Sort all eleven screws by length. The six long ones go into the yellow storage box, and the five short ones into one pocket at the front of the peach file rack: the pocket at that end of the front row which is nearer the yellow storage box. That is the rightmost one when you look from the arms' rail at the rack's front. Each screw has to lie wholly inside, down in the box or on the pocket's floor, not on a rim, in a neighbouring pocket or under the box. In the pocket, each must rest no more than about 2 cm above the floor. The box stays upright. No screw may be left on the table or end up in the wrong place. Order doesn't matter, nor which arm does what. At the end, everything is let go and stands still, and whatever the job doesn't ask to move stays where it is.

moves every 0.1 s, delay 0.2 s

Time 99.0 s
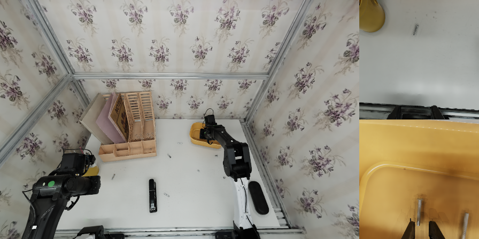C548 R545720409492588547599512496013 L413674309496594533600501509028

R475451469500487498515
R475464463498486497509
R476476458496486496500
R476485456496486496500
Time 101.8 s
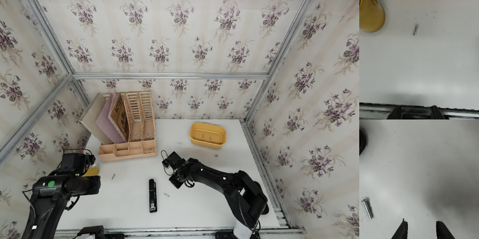C548 R497714329479596517563500578028 L413674309496594533600501509028

R489498480501494501500
R490498483501495502500
R490499482501495502500
R490499483501495501500
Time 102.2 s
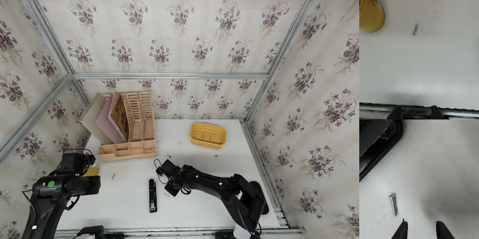C548 R492716321478596515555500584028 L413674309496594533600501509028

R492496489501497502500
R494498492
R496500493500499501500
R496502492
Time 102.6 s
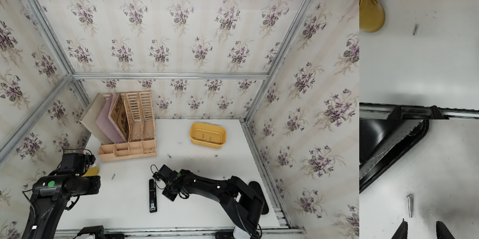C548 R489717317477596514550500587028 L413674309496594533600501509028

R496503492500499500500
R496506492499499500500
R497507492
R499506494
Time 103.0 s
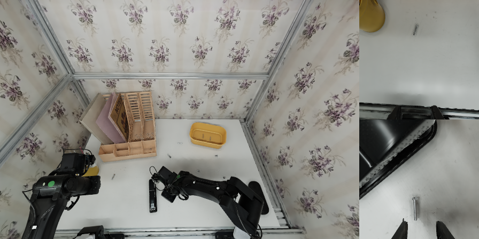C548 R488718316475596514548500588028 L413674309496594533600501509028

R500506495
R501504495
R501504495
R502504495
